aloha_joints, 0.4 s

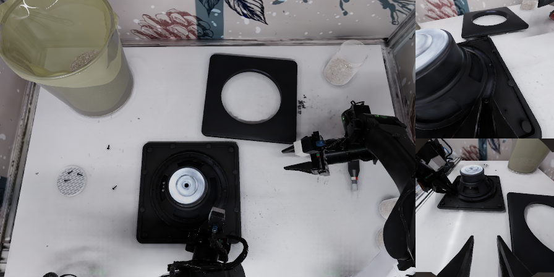R joints -6 118 77 -67 -60 -109, 335 -193 98, -5 88 -48, 100 6 -1, 41. L joints -78 103 39 5 -49 -48, 190 -3 40, 81 -19 -56, -26 -96 -5, 16. Camera 147 2 848, 31 1 -95, 0 -100 -1
[-1.369, 1.794, 0.681, 0.088, -0.848, -0.831, 0.17, -0.100, 2.056, 1.352, -1.174, -1.043, -1.906, 0.43]

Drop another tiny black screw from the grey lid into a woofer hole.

[-1.345, 1.517, 0.654, -0.065, -0.769, -0.882, 0.16, -0.100, 2.056, 1.352, -1.174, -1.043, -1.906, 0.43]
